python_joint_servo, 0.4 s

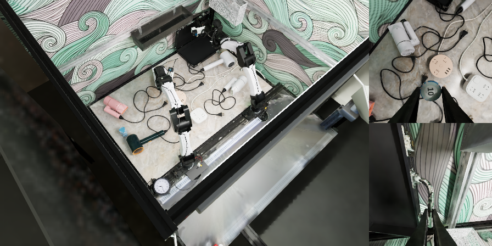R joints -7 136 109 31 -9 -89, 690 -367 265, 100 2 7, -7 0 100, 9. L joints -19 108 99 -56 16 32, 411 110 183, 29 -40 -87, -82 -57 -1, 39. Camera -303 601 1401, 34 -30 -89, -64 -77 1
right.servo_j([-0.124, 2.372, 1.894, 0.536, -0.151, -1.561])
right.gripper.move(0.009)
left.servo_j([-0.332, 1.884, 1.733, -0.983, 0.282, 0.566])
left.gripper.move(0.039)

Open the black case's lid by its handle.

right.servo_j([-0.114, 2.600, 2.141, 0.689, -0.126, -1.533])
right.gripper.move(0.000)
left.servo_j([-0.451, 2.061, 1.963, -1.085, 0.367, 0.691])
left.gripper.move(0.036)
